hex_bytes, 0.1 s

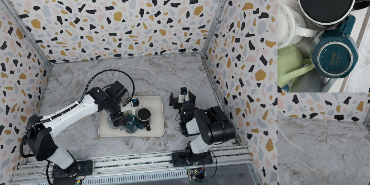R 221 834 530, 1 19 98, 99 -11 1, 95. L -101 791 375, 28 95 11, 28 3 -96, 95. Camera 943, -2 84 54, 100 2 0

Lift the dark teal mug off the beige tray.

80080080080080080000080080080080780C7FC000
